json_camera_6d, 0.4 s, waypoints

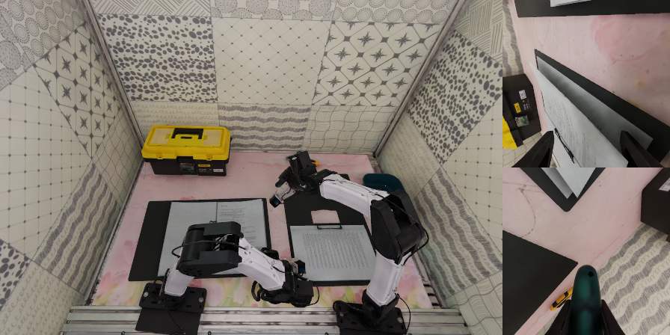R 129 55 982, -28 4 96, -67 -73 -16, 26. L 49 316 870, -10 -15 98, 7 99 16, 65. Camera 902, 3 -67 -75
{"right": {"position": [0.129, 0.055, 0.982], "rotation": [-0.688, 0.687, -0.235, -0.669, -0.725, -0.164], "gripper": 0.026}, "left": {"position": [0.049, 0.316, 0.870], "rotation": [0.993, -0.082, 0.088, 0.067, 0.986, 0.155], "gripper": 0.065}}

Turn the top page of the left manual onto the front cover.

{"right": {"position": [0.129, 0.055, 0.982], "rotation": [-0.688, 0.687, -0.234, -0.668, -0.725, -0.166], "gripper": 0.000}, "left": {"position": [0.049, 0.307, 0.862], "rotation": [0.993, -0.094, 0.076, 0.081, 0.985, 0.154], "gripper": 0.065}}
